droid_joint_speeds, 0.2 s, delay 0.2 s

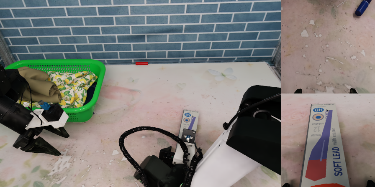R joints 56 108 31 15 62 59, 283 -150 12, 85 -32 -41, -35 -94 0, 82. L joints -2 103 71 -67 42 104, 282 179 102, -14 -66 -74, -97 22 -1, 51. Camera -65 -24 571, 74 -2 -67, -6 -100 -4

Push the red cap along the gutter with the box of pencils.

[-0.02, -0.01, 0.00, -0.02, -0.02, -0.01, 0.11, -0.01, 0.03, 0.03, -0.03, 0.01, 0.02, 0.45]
